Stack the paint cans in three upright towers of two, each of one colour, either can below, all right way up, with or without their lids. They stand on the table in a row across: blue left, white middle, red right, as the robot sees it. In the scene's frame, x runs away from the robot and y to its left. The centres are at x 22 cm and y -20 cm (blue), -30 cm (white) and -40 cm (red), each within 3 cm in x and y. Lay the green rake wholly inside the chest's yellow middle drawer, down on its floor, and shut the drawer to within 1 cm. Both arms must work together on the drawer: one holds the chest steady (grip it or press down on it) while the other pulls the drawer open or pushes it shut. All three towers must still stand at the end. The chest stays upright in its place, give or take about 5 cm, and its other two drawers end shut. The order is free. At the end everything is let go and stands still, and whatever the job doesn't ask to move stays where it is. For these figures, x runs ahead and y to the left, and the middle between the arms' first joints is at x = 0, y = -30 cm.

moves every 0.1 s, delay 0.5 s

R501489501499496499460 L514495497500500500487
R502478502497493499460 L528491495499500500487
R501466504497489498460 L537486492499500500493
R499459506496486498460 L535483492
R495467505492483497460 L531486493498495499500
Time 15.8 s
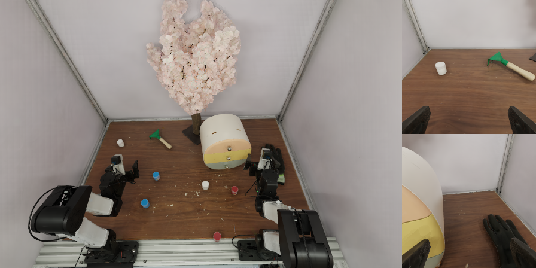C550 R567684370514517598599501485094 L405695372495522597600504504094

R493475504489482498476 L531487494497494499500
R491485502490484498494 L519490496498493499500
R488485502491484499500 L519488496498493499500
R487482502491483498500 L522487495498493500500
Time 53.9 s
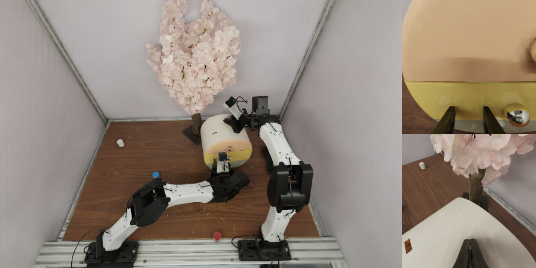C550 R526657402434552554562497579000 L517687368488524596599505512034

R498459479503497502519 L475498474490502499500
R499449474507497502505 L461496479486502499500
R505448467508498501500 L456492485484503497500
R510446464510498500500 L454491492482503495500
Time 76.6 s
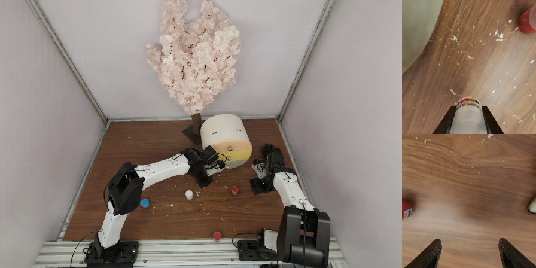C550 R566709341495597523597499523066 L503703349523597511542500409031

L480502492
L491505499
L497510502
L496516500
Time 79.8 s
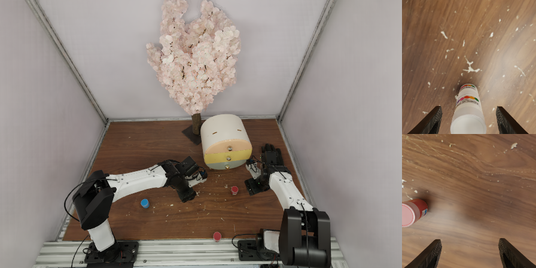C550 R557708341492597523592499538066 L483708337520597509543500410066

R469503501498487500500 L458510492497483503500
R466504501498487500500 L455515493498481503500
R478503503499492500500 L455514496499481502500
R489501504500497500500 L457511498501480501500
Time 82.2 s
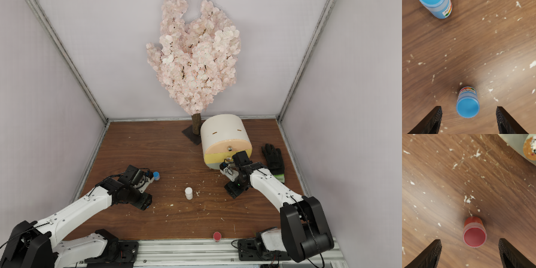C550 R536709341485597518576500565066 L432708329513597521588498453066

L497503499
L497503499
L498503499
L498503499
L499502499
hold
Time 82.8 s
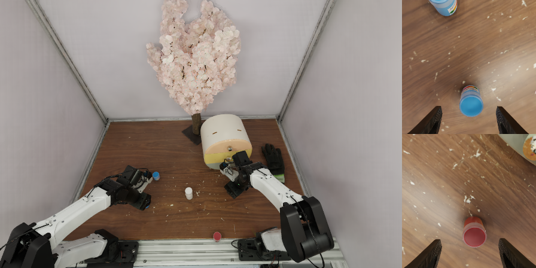C550 R536709341485597518576500565066 L431708329513597521589499454066

hold
hold
R502515502500500500495 L502514498500501500495
R503529504500500500495 L505527496500501500495
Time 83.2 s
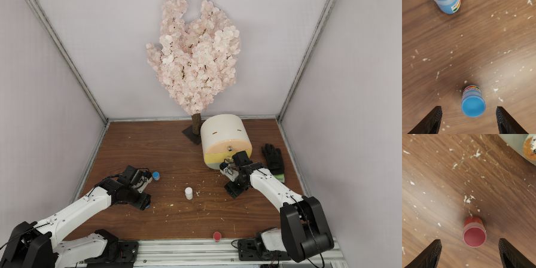C550 R536709341485597518576500565066 L430709329511597521590500455066

R503532503500500500493 L505528497500501500493
R503529500500499500493 L507519503502501498493
R501514502502499501493 L507505510505500497493
R501507503503499501493 L507500510505500497493
R501505500502499501493 L505499507504500498493
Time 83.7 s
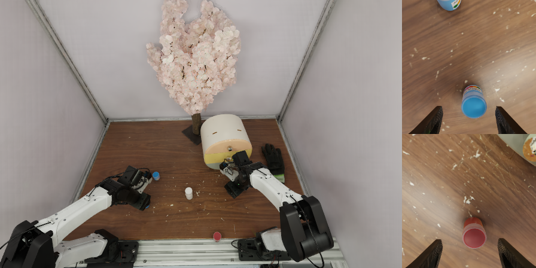C550 R536711342485597518576500565062 L430713327509598519590500456061

R502506497500499500493 L504499505503500498493
R502506495499499500493 L503499503502500499493
R502506495499499500493 L503499503502501499493
R502505495499499500493 L503499503502501499493
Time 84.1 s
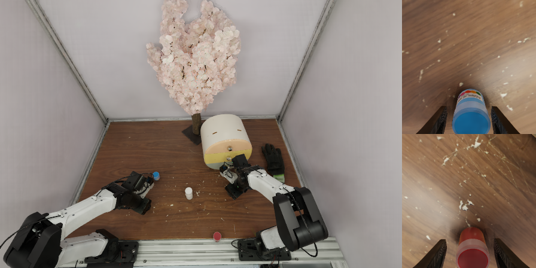C550 R537717342486597518577500564052 L430718326509598518590500455051

R501503497499499500493 L502499502501501499493
R499501500500499501493 L501499501501501500493
R499500500500499501493 L501500500500500500493
R499500500500500501493 L500500500500500500493
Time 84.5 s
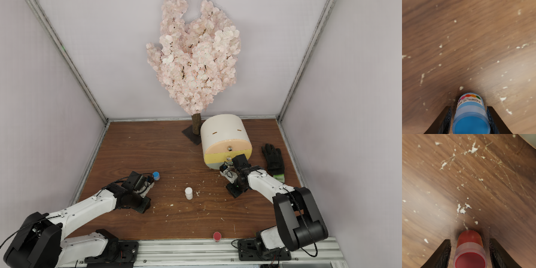C550 R537717342486597518576499564041 L431718327510598520590500456041

R499500499500500501493 L500500500500500500495
R497486499500500501495 L502488500500500500495
R495472498500500501507 L503476500500501500507
R482466495 L513468504
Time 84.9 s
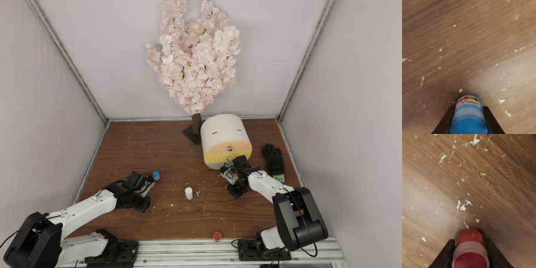C550 R537718342486597518576499565033 L431718328510597521590500455033

R469463496501499501500 L523465509501502499500
R466471493 L524473508
R467483490499501499500 L525486507498502501500
R467490491499503498500 L527494507498501502500
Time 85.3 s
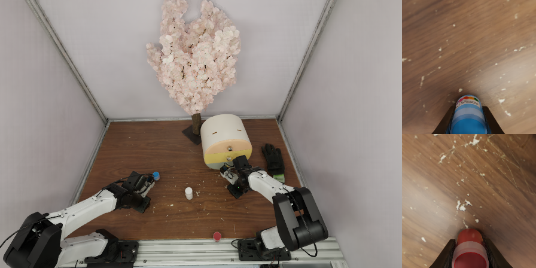C550 R538717341486598517576500565032 L431717327510598520589500455032

R467493493500503498500 L529496509499502501500
R464497496501504498500 L532499513500501500500
R465500498501505498500 L532500516502501499500
R466501500502504499500 L532502517
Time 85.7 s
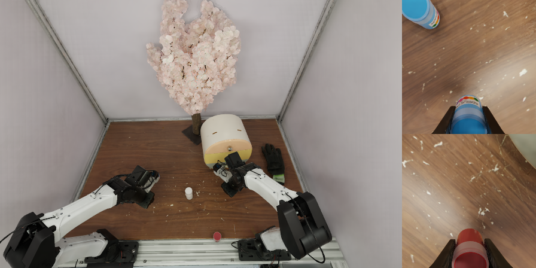C550 R527709340483597517572501569032 L440708330513597521587499450032

R476498505504505500500 L524499514503500499500
R485502508505505501500 L516502512503499498500
R490505510505505501500 L510506511503498498500
R491510508504504500500 L508509509
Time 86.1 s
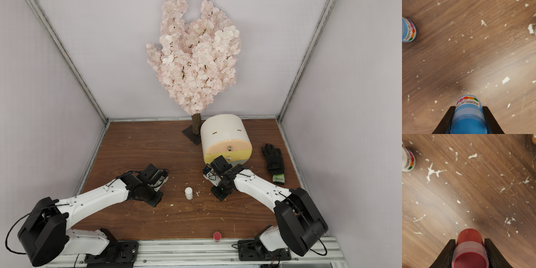C550 R515710335484598514570501572032 L449710331511598517584499446032

R494513504503503499500 L506511507
R495512503502502499500 L504511504
R496509504503502499500 L502511503
R495507504503502499500 L502510503500500501500
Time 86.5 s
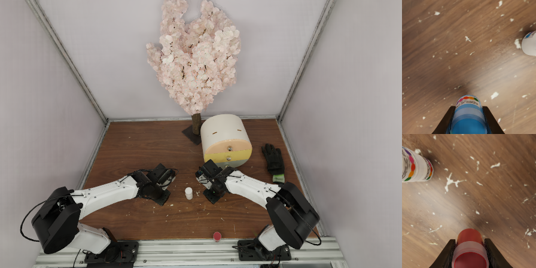C550 R509711334483598514571502571032 L454712333513598518584499445032

R496508503503502499500 L502510503
R496508503502502499500 L502510503
R498507503502502499500 L502507502
R498503503502502499500 L501505501
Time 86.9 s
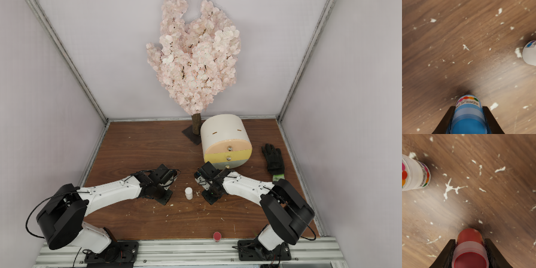C550 R508716334483598514571502570032 L456715335514597519584499446032

R499502502502502499500 L500503501
R500502502502502498500 L499503501
R500502501502502498500 L498503500
R500502501502502498500 L498503500
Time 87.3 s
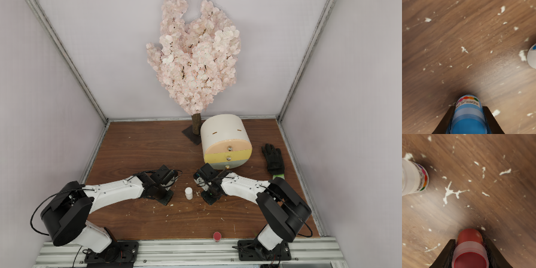C550 R507718334483597515571502570032 L456717335513597519584499446032

L498503500
L499502500
R501502500
hold
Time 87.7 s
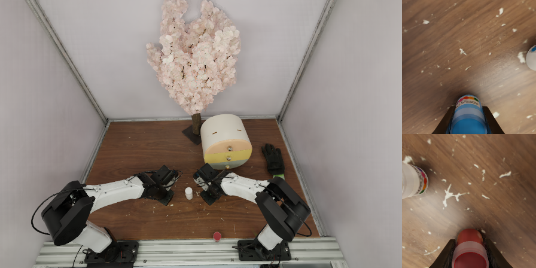C550 R507718335483597516571501570032 L457718335514597519584499445032

R501501500
hold
hold
hold
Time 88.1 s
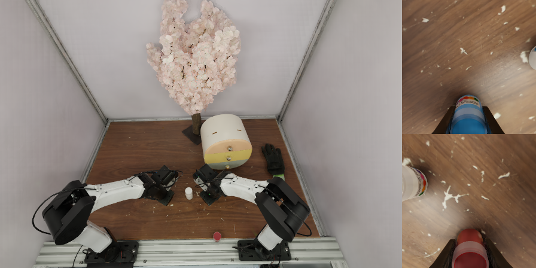C550 R506718335484597517572500569032 L457718335513597519584499445032

R501501500500500500535 L499501500500500500534
R501501500499500500535 L499501500500500500534
R501499500500499500519 L500500500500500500519
R499495501
R498495501 L501498500
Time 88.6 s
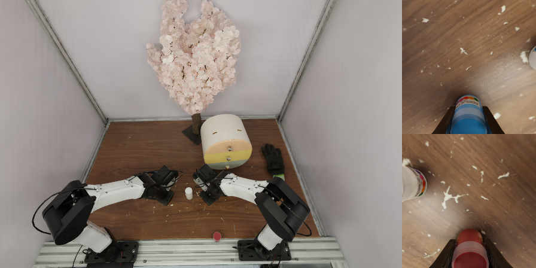C550 R506718335484597518573500569032 L457718335513597519584500445032

R498495501
R499478501 L500480501
R499460500 L499462502
R500458487501503501500 L492459515
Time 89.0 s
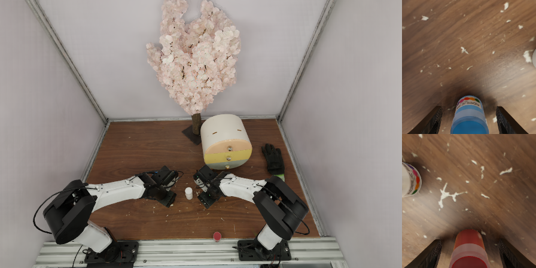C550 R507720335486598517573499569066 L456719335512597519584500446066

R501465473501505501500 L486463528502499498500
R507481459498507499500 L477477532
R512495452496510498500 L475490531
R515503452496513497500 L478496532498504500500
R515506453497514497500 L480500534498505499500
R512504468498512498500 L488499525499505499500
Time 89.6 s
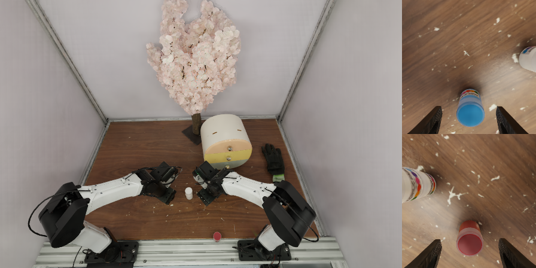C550 R506708333482596520573499568066 L455710340513597521585500447066

R511503470499513498500 L489497527500505498500
R511503467500514499500 L488496531500505498500
R511503461500514498500 L486497536500505497500
R512503469500513499500 L487497531500504498500
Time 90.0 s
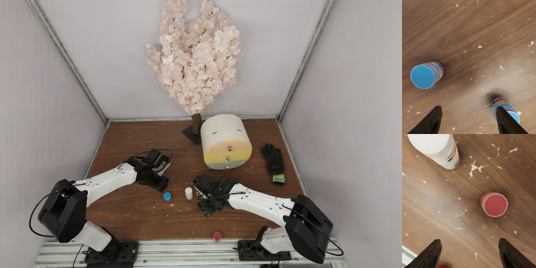C550 R507707317484597519576500565066 L445709350510597520587501451066

R512502477500514498500 L495497516500505498500
R512503481501513498500 L502496506500505498500
R511503481501511498500 L504495503500504498500
R511502484501510498500 L505495502500504498500
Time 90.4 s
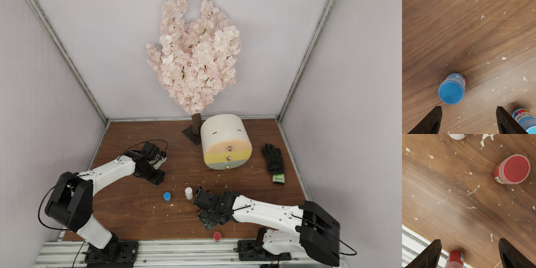C550 R509708306486597519580500559066 L440710360510598520587501451066

R511502489501509498500 L505495502500503497500
R510502492501508498500 L504495503500503497500
R509502493502507498500 L504496503500502498500
R508501493502506498500 L503497502
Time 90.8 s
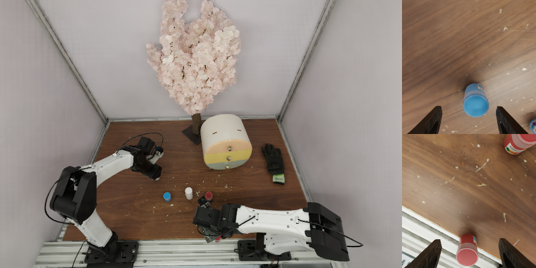C550 R510708297488597519585500553066 L437710363510598520587501450066

R508501493502505498500
R509501494502505498500
R508501497502505498500
R508501500502504498500
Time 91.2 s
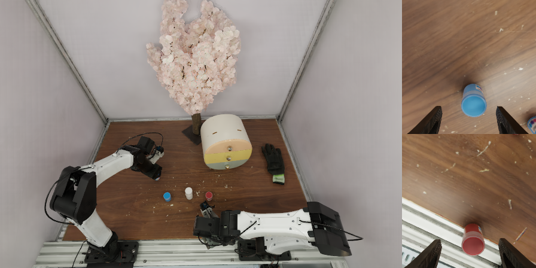C550 R511709293489597520588500548066 L438709364512597520586500448066

R508501502502503498500
R507501502502502498500
R507501502502502498500
R507501502502501498500
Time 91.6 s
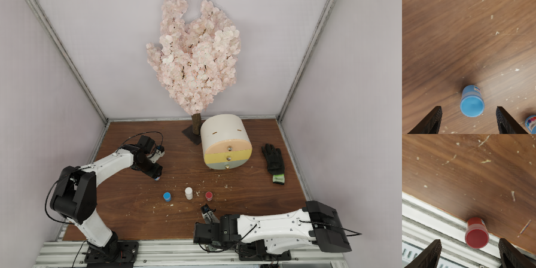C550 R511709290489597520589500546066 L438709364512597519585499448066

R506501502
R504500502
hold
hold
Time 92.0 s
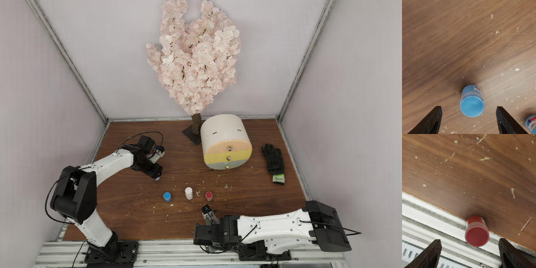C550 R512709290490597520590500545066 L438709364512597519585499448066

hold
hold
hold
R499513501500500500495 L502513499500500500495
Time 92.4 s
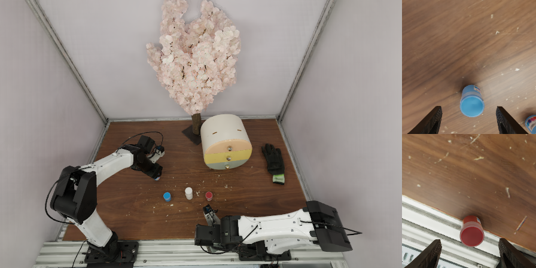C550 R513709291491597522590498544066 L438709364512597519585499448066

R498527503500500500495 L503526497501500500495
R497529503500500500493 L502530496500500500493
R493522502500500502493 L500528496500499500493
R488509502500500504493 L501514500501499500493
R489503502500500504493 L502506502502499499493
R492502502500500503493 L501504500501500500493
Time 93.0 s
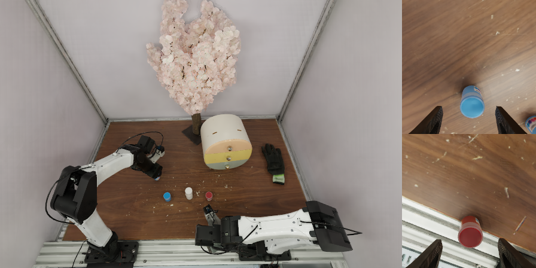C550 R515712291493597522590497544062 L439711364513597520585500448061

R495502502500500501493 L500504498501500500493
R496502502500500501493 L500504497500500500493
R497502502500500500493 L500505496500499500493
R498501501500500500493 L500504496499499500493
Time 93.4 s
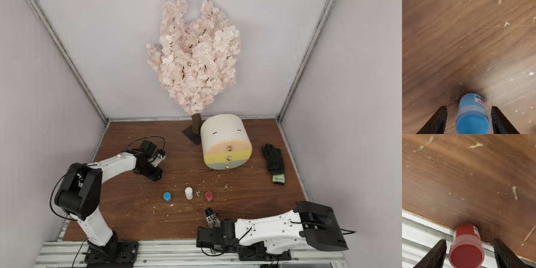C550 R514717291493597522590497544052 L438717364512597519585499448051

R499501501500499500493 L500502497500500500493
R499500500500499500493 L501500499500500500493
R499500500500499500493 L500500499500500500493
R499500500500499500493 L500499499500500500493
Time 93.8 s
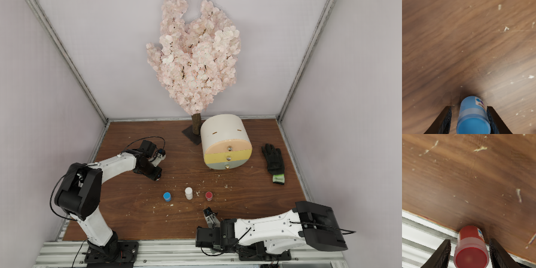C550 R513717291491597522590498543041 L438717364513597520585500448041

R500500500500500500493 L500499499500500500495
R499485502500499500495 L500485499500500500495
R499470504500499500495 L500470499500500500507
R496459520500494501507 L502451495
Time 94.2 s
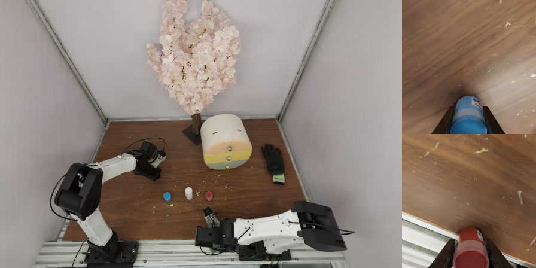C550 R513718292492597522590498544032 L438718363513597519585499448033

R494456535499488501500 L505434496
R497468542499484499500 L511443485
R497480539498479498500 L514461473
R494488531498476498500 L514480464
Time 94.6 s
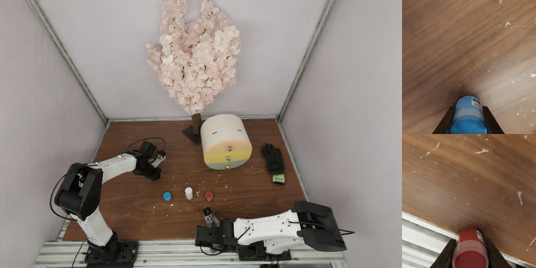C550 R514716292493597522590497544032 L438717362512598518585499448032

R490489531497476499500 L514491461497499502500
R485487534498476502500 L514496461498499502500
R482485536499477504500 L514496464
R481486538499477505500 L515498466
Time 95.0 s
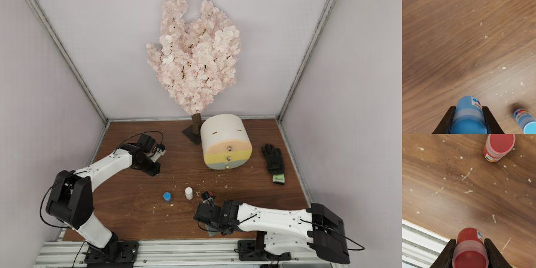C550 R512705307490597523588498548032 L443701360515597522584499446032

R481488536499477505500 L514500469501497500500
R481490534500479505500 L512502472501496500500
R483491523500483505500 L508499484502496500500
R484498514500487505500 L505503494503496499500
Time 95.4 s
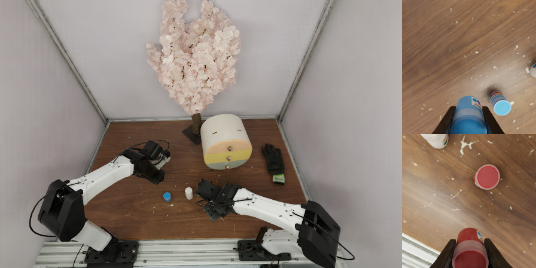C550 R512703319491598519579495562032 L450700347514597518583499444032

R486504508500490505500 L502507500503496499500
R487508507500493505500 L501511501503497499500
R488509506500495505500 L502509502503498499500
R490510504499496505500 L503507504503499499500
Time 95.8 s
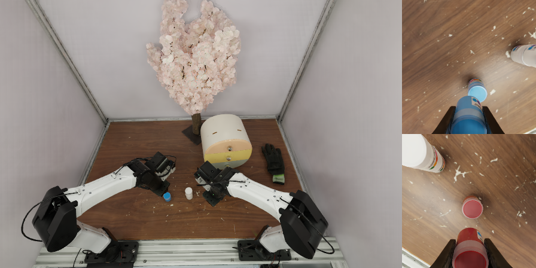C550 R510702331488598516567496574032 L455702336513598516582499443032

R491509502498497505500 L503506504503499499500
R492508502498497505500 L503506503
R492508501498497505500 L502508502
R492508501498497504500 L502508502
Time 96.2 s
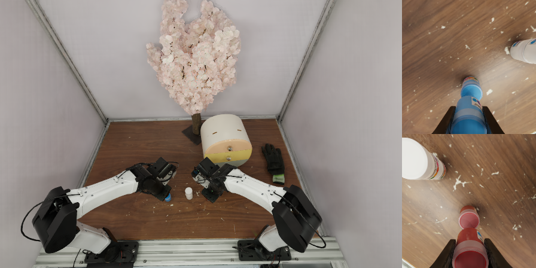C550 R508705334486598516562495578032 L455706334512598517584499445032

R492506500498498504500 L501507503
R492503499499498504500 L500504503
R492502498499499504500 L500502503
R493502497498499504500 L499502502
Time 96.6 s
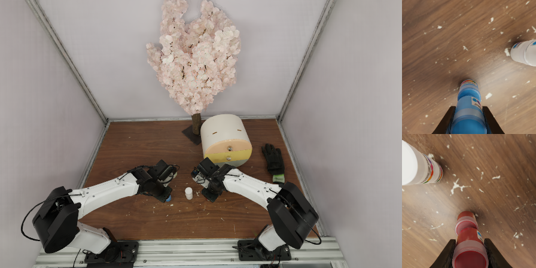C550 R508708335485598516561496579032 L456708334513597518584499445032

R494502497498499503500 L499502502
R494502497498499503500 L499502502
R495502497498499503500 L499502502
R496502497498499502500 L499502502
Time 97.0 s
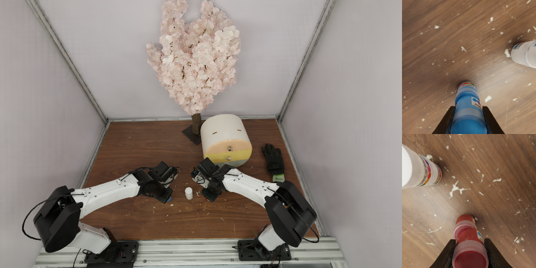C550 R508709336485597516560496580032 L457709334514597519584499445032

R497502496 L499502502
R498502497 L499502501
R499502497 L499502501
R500502497 L499502501
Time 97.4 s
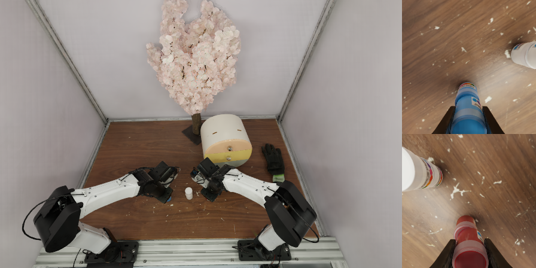C550 R507709336483597516559497580032 L457709335514597519584499446032

R500502497 L499502501
R501502497 L499502501
R501502498 L499502501
R501502498 L498502501
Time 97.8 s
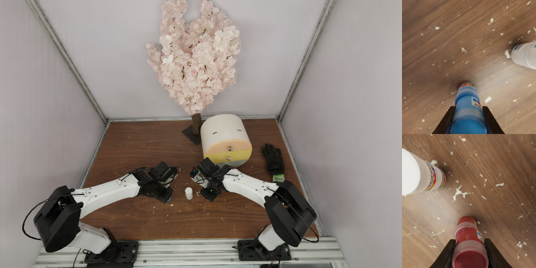C550 R506709336482597516559498581032 L457709335514597519584499446032

R501502498 L499502501
R501502498 L499502501
R501502498 L498502501
R501502498 L498502501
R501502498499500500535 L499502501500500501535
R501501498499500500535 L499502501500500501535
R501498501501501500519 L499500500500500500519
R499491507504501501500 L500495499
R498490508504501501500 L501494499
R498490508504501501500 L501494499
R498477507504501501500 L500481499
